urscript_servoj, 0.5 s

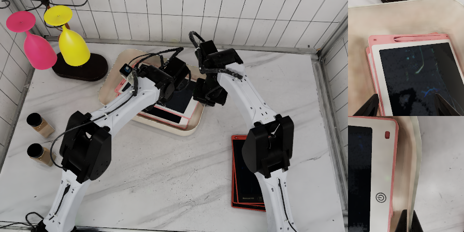R joints 23 143 135 -79 -3 38, 449 -98 71, 2 8 -100, -24 -97 -8, 3. L joints -33 136 119 -63 -37 -91, 471 113 89, 44 40 -80, 82 -54 18, 71. Camera 14 -3 877, 43 1 -90, 5 -100 1
servoj([0.4043, 2.4971, 2.3634, -1.3816, -0.0591, 0.6625]) # right
rq_move(245) # right
servoj([-0.5832, 2.3764, 2.0730, -1.1029, -0.6392, -1.5928]) # left
rq_move(60) # left

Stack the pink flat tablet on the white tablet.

servoj([0.4169, 2.4884, 2.3396, -1.4104, -0.0788, 0.6341]) # right
rq_move(255) # right
servoj([-0.6050, 2.2859, 1.9541, -0.8740, -0.7483, -1.7775]) # left
